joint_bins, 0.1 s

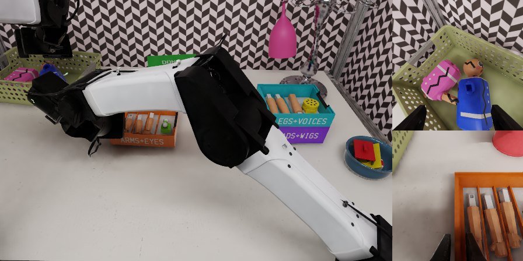R joints 62 147 126 -44 45 55, 375 145 47, 76 -8 -65, -8 -100 3, 19. L joints -4 126 107 -29 -36 -16, 573 361 135, 57 55 -61, 52 -82 -25, 73. Camera -157 -24 480, 76 -5 -65, -4 -100 3

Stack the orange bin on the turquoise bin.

127 129 128 130 127 127 54 128 128 128 128 128 128 198
